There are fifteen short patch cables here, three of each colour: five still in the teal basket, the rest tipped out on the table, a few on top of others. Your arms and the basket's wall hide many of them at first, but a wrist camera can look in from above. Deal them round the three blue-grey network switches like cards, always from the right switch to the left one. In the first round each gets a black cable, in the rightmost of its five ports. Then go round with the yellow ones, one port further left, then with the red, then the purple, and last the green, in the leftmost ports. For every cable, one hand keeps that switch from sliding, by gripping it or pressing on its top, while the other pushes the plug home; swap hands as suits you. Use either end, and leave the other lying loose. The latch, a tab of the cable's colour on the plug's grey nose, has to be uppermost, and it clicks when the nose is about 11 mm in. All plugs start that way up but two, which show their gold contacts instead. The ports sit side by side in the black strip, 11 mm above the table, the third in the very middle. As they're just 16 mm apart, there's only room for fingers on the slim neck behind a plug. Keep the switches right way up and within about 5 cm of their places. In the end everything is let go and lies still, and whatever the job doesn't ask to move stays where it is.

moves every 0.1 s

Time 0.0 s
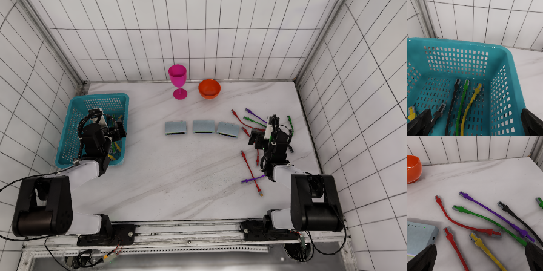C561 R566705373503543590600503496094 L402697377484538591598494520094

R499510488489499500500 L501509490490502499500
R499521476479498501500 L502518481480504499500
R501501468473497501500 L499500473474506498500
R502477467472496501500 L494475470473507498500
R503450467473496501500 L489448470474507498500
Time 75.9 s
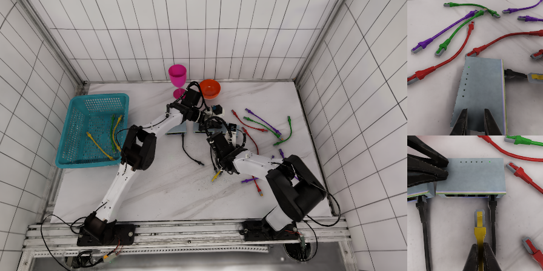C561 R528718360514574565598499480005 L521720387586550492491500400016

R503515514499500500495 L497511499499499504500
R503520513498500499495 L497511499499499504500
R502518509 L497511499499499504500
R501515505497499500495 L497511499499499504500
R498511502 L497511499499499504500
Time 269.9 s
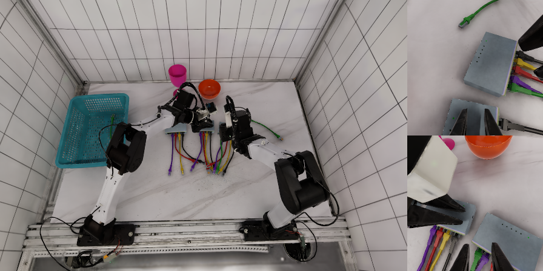C561 R523707379468565569593509535023 L507718388576563515522496403016

R520505504496471497500 L441465517503477500500
R528507508496468496500 L455476512503482500500
R531509508495465496500 L476481509503489499500
R530513505494463496500 L489481507504493498500
R528515501494461497500 L497476508506496497500
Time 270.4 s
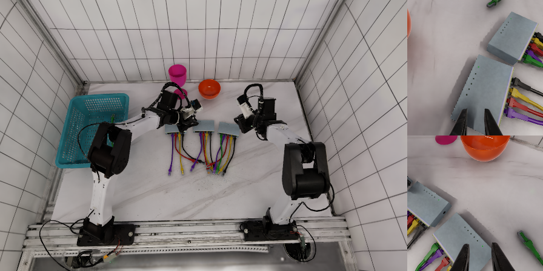C561 R540706389454567558580503560023 L493717389570567525538494408016

R528516499494461498500 L499474508506497497500
R528519496493461500500 L499473508506497497500
R528520494492461501500 L499473508506497497500
R526520498493466502500 L499473508506497497500
R525518500494471502500 L499475507505498497500
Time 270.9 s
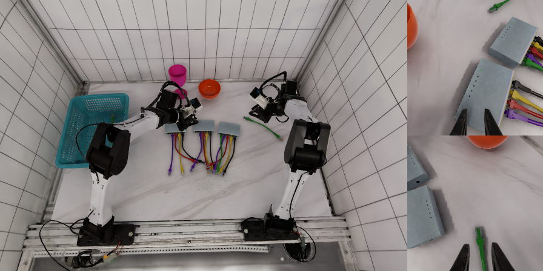C561 R557710401441571538552497585023 L493713390571565528539497408016

R515516498495479504500 L499483505504498497500
R508515496496486505500 L499494503
R498513488494491506500 L498503501
R494512485493494507500 L498506499
R492508485493496507500 L499505499
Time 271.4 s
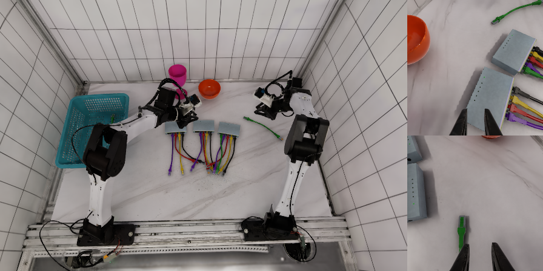C561 R562714404438572532541494591023 L493709391572562531540499409016

R492507487493497507500 L500505499
R493506488493498507500 L500503500
R493506488493498507500 L500503500
R493506489493498507500 L500503500
R493506489493498507500 L500503500
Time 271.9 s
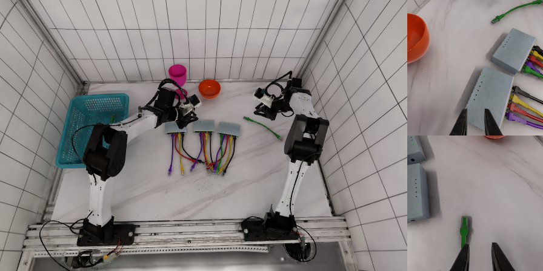C561 R562714404437571530539496592023 L493710391572563531540499409016

R494506489494499506500 L500502500
R496503491495499504500 L500502500
R498500494497500502500 L500503500
R500501496 L500502500
L500502500
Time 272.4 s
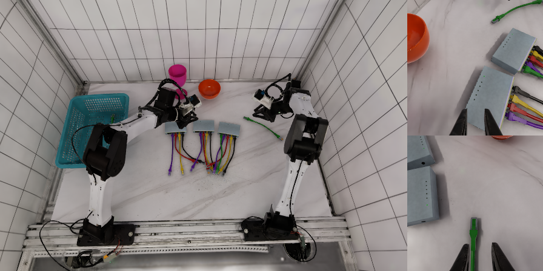C561 R560715401433570526538502592023 L493710391572563531540499409016

L500502500
L500502500
L500502500
L501502500
R499502502502501499500 L500502500
R499502504504503499500 L501502500
R496509499504503499500 L501502500
R494509497504502498500
